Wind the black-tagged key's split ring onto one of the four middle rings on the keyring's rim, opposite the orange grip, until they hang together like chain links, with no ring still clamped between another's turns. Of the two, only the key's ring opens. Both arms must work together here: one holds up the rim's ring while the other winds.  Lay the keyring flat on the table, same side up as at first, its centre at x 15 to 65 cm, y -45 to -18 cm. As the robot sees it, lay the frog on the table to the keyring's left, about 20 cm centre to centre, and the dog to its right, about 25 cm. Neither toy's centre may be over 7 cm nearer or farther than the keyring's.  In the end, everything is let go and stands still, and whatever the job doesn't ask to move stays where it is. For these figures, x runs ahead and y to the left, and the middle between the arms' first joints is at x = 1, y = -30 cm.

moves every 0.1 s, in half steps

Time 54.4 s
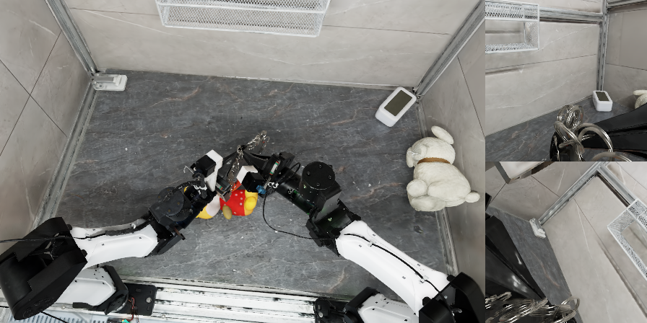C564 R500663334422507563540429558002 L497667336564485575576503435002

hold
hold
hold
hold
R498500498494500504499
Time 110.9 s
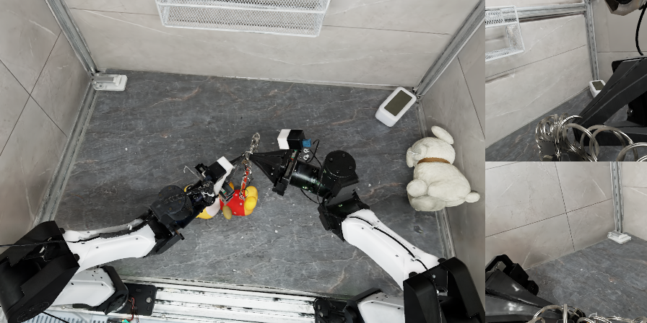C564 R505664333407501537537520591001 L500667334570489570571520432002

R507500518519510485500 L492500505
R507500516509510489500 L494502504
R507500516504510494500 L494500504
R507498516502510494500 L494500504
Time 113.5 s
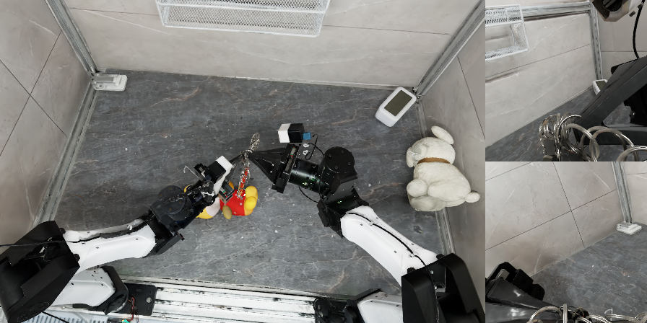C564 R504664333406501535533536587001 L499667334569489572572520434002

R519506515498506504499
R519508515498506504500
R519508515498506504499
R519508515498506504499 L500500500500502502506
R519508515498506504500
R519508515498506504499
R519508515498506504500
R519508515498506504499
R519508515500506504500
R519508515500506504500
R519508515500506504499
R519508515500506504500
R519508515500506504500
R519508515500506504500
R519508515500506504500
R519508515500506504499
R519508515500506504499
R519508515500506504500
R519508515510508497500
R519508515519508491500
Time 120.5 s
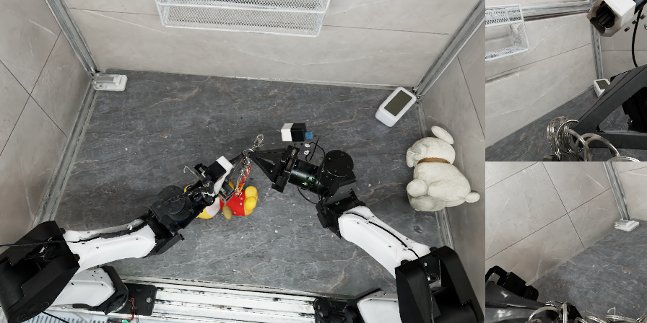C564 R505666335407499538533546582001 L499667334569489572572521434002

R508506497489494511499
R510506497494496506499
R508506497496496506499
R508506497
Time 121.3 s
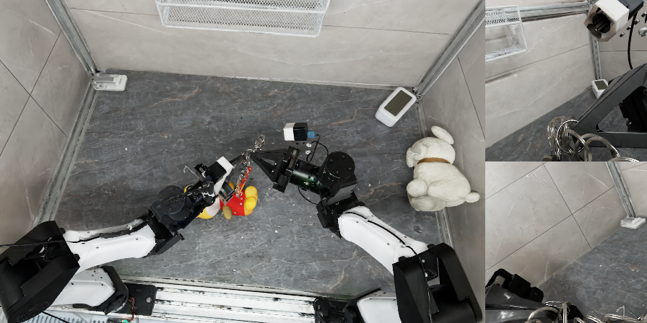C564 R505666335407497536530550581001 L499667334570489571571521433002

R504506500
R504506500
R504506500
R502506500
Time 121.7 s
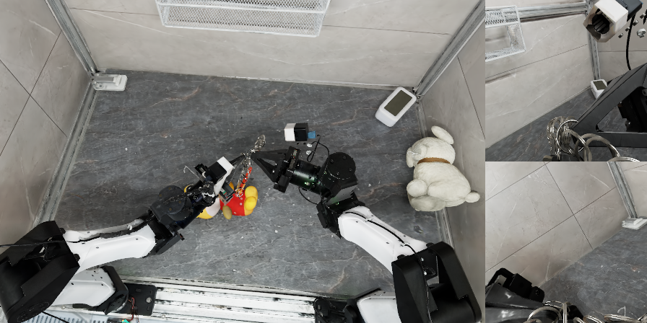C564 R505666335407497536529550581001 L499667334570489570571521433002

R502506502
R502508500486498507500
R500508498473496516500
R498510498461494523499
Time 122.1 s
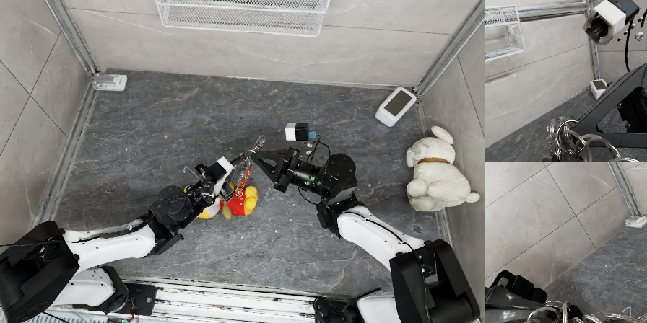C564 R505667335407495535527556578001 L499667334570489570571521433002

R498510496454494525500
R496506494454492527500
R495504492454492527500
R493504490454490527499 L498496502
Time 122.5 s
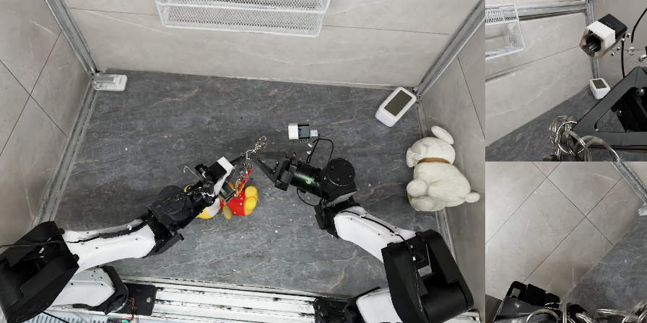C564 R506667335407490535517574566001 L499668334570489570571521432002

R491504489454490525500
R491504489465492518500
R491504491479494511500
R491506491488496505500 L498498504
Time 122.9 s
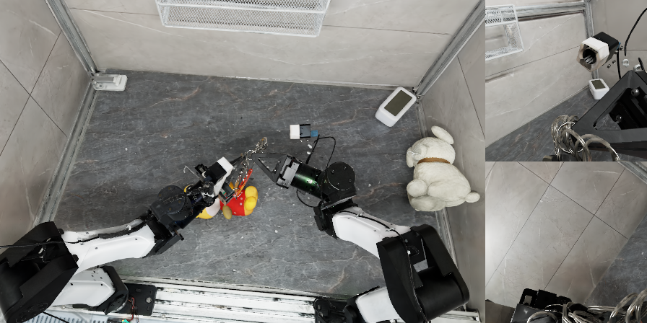C564 R506667335407487535508584554001 L500667333571489570570521432002

R489506491492496503499 L498500504
R489506491494496500500 L498500504
R489506491
R491506491
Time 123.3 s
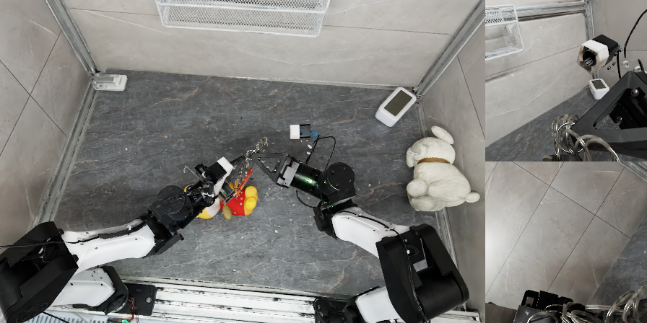C564 R506667335408486536507585552001 L499667333571489570570521432002

R491506491
R491506491
R493506490
R493504490
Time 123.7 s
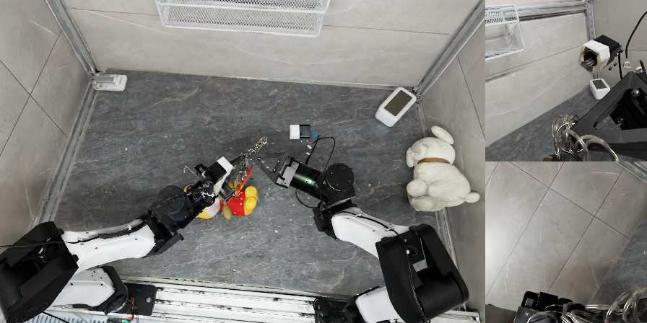C564 R506667335408486536507585551001 L499667334570489570571521432002

R495506492
R495506492
R497504492
R497504492
R498504494
R498504494
R498504494
R498502496
hold
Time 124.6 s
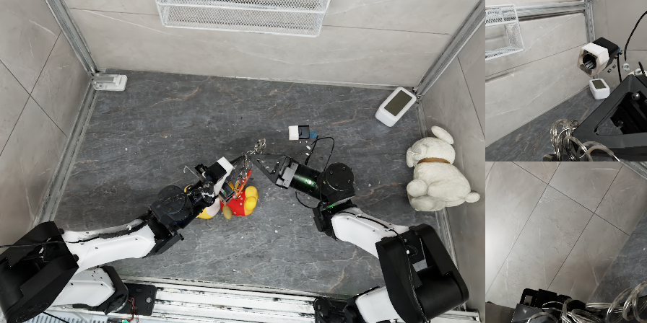C564 R505668335407487535508586551001 L500668334571489570570521432002

hold
hold
hold
hold
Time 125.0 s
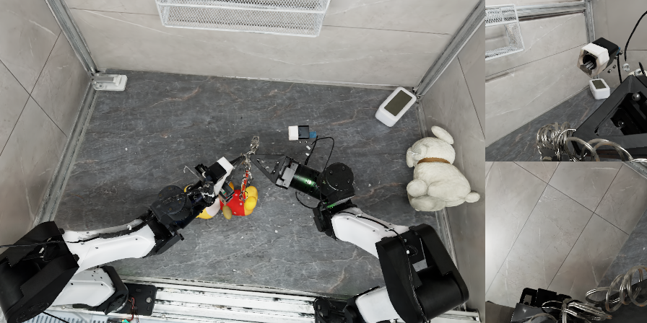C564 R505668334407488535508586551001 L500668334571489570571521432002

hold
hold
hold
hold
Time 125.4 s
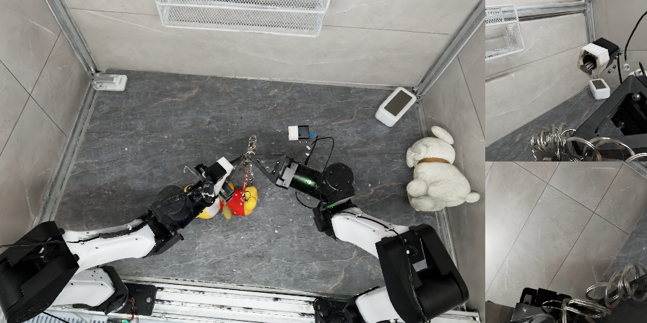C564 R505668334407488535508586551001 L500668334570489570571521432002

hold
L500498500500498500514
L500498500500498500512
L500500500500500500507
R500494498 L502508500
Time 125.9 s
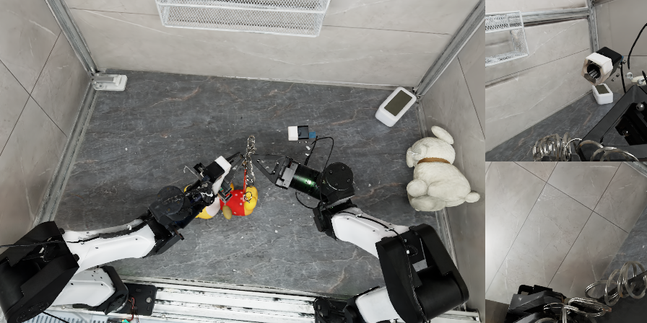C564 R505669334407488535508586550001 L499666334569486571572520434014

R500494500 L502512500496502504500
R500494500 L504512500496502504500
R500494500 L504512500496502504500
R500492500 L502512500496502504500
R500490500515502491499 L502512500494498502500
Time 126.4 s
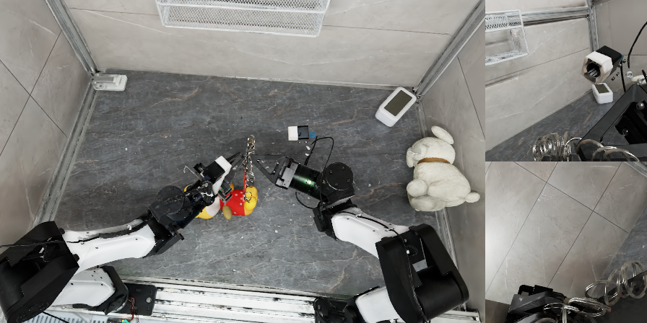C564 R505669334407488535508586551001 L499666334569487571572520433014

R502488500527502480499 L502510500494494498500
R502484500536502469499 L502506500494492494500
R500474500542502465499 L500502500493488490500
R498474500544502463499 L498502502493486488500
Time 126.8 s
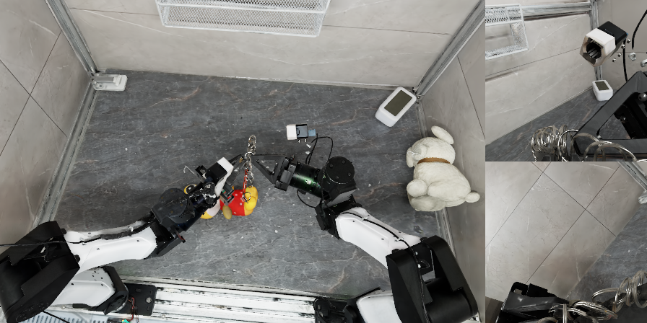C564 R505667334406495534519575564001 L500668333568489573573518435014

R498484500539504461499 L496498504495486488500
R498494500537506459499 L494494504495486486500
R500498500537508459500 L492490505497486484500
R498496500537510459499 L494488502497486482500
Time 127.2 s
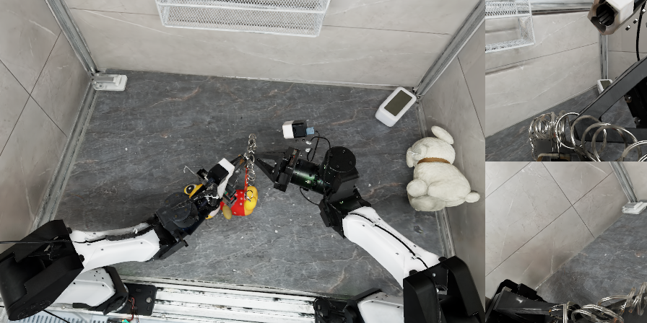C564 R505665333407505536532556576001 L500669333563489577577514438014

R498494498539510459499 L494488502497486482500
R498492498539510461499 L494486502497486484500
R498492496541512461499 L492486505499484484500
R498492496542512463499 L492486505499484482500
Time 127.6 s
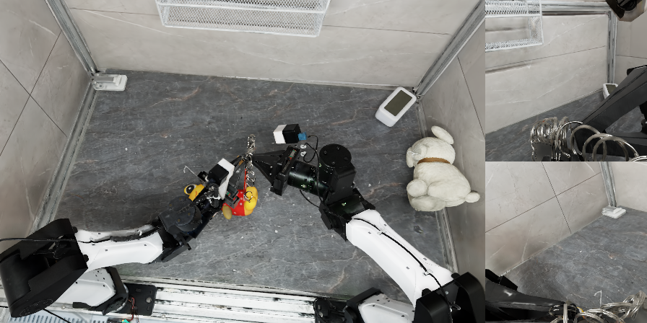C564 R504666332410515542545533583001 L500668333558488581581509443014

R498490496542512463500 L494490504497486484500
R498486496544512465499 L494490502497486484500
R498482496544512465499 L494486500497486482500
R500482498532510476499 L496488500499490486500
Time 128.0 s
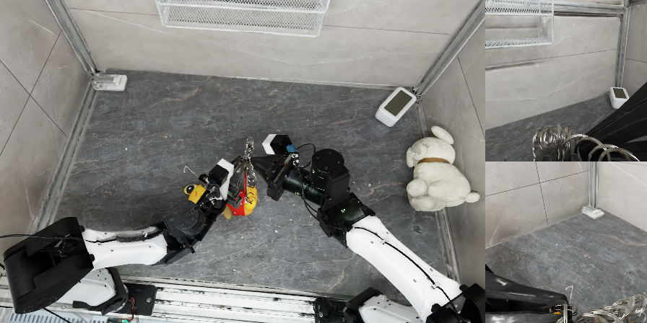C564 R504667331416522550553508585001 L500668333552487584585505448014

R500480500521506487499 L496488502499492488500
R500480500512502495499 L494488502501496490500
R500478500506502500500 L496490502501498492500
R500476500 L498496500502498494500
